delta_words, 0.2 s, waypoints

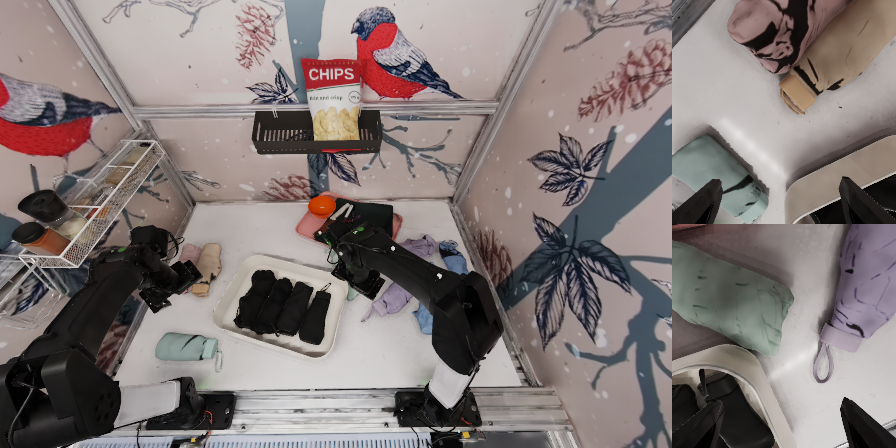R 59 677 336, 7 99 9, 82 -1 -58, 81. L -433 663 314, -11 98 19, 68 -7 73, 81. Camera 797, 0 77 64, 100 1 0

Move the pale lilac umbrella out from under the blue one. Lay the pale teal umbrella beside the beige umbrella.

R right 75 up 1 away 3 tipaway 5 cw 8 tipright 4 open 5 L right 4 down 12 near 78 tipnear 4 ccw 26 tipright 2 open 6
